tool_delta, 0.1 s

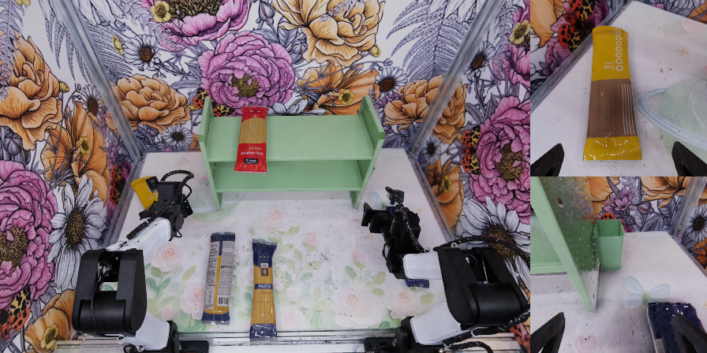R 368 784 530, 6 31 95, 100 1 -7, 94. L -322 783 520, -42 68 61, 84 3 54, 94. Camera 894, 0 77 64, 100 0 0

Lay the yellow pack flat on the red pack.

R500500500 L502486537502505494501
